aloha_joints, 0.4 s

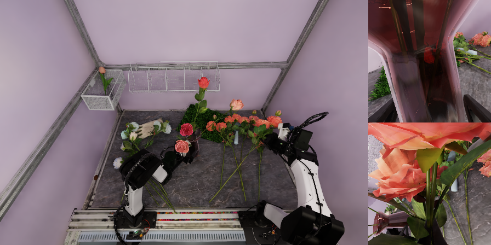R joints -23 63 54 -33 -38 27, 326 -332 231, 79 34 -52, -18 -68 -72, 3. L joints -37 110 29 76 3 9, 356 30 100, 77 -63 -10, -64 -76 -15, 86. Camera -121 60 878, 65 0 -76, 0 -100 -1
[-0.643, 1.918, 0.499, 1.333, 0.051, 0.159, 0.92, -0.405, 1.102, 0.950, -0.568, -0.672, 0.472, 0.03]

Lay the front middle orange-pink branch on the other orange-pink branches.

[-0.643, 1.918, 0.499, 1.333, 0.051, 0.159, 0.48, -0.450, 1.229, 0.897, -0.574, -0.597, 0.497, 0.00]
